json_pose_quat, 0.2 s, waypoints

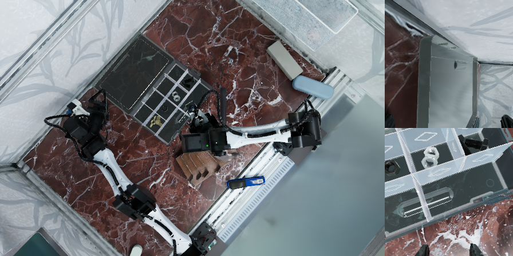R 327 -78 97, 54 -22 -81, -29 -96 6, 34. L 659 112 58, 48 -78 -39, 11 -39 91, 94. Camera 265 17 1157, 5 -5 -100, -74 -67 0
{"right": {"position": [0.327, -0.078, 0.097], "rotation": [0.074, 0.943, -0.129, 0.299], "gripper": 0.034}, "left": {"position": [0.659, 0.112, 0.058], "rotation": [0.520, 0.815, 0.181, 0.181], "gripper": 0.094}}

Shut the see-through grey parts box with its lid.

{"right": {"position": [0.351, -0.063, 0.102], "rotation": [0.028, 0.941, -0.072, 0.329]}, "left": {"position": [0.659, 0.111, 0.058], "rotation": [0.520, 0.815, 0.180, 0.181], "gripper": 0.095}}
